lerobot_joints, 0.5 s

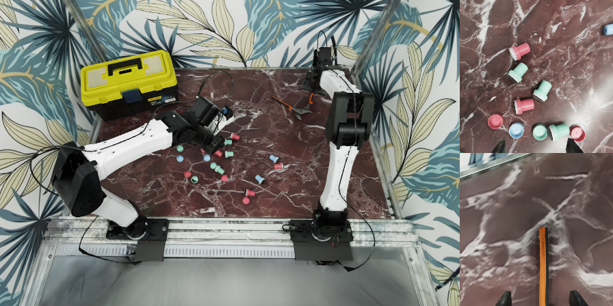R joints -2 130 105 -31 9 16, 573 -352 67, 53 -18 -83, -35 -94 -2, 44. L joints -45 86 66 -40 0 2, 265 41 145, 33 -35 -88, -73 -69 0, 44. Camera -159 -24 879, 46 2 -89, 1 -100 -2
{"right_j1.pos": -2.5, "right_j2.pos": 130.0, "right_j3.pos": 105.3, "right_j4.pos": -31.3, "right_j5.pos": 8.8, "right_j6.pos": 16.5, "right_grip.pos": 48, "left_j1.pos": -44.7, "left_j2.pos": 85.5, "left_j3.pos": 65.6, "left_j4.pos": -39.9, "left_j5.pos": -0.1, "left_j6.pos": 1.5, "left_grip.pos": 48}

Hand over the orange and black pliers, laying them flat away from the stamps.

{"right_j1.pos": -2.7, "right_j2.pos": 133.9, "right_j3.pos": 104.7, "right_j4.pos": -31.3, "right_j5.pos": 8.5, "right_j6.pos": 16.5, "right_grip.pos": 48, "left_j1.pos": -44.7, "left_j2.pos": 85.5, "left_j3.pos": 65.6, "left_j4.pos": -39.9, "left_j5.pos": -0.1, "left_j6.pos": 1.5, "left_grip.pos": 48}
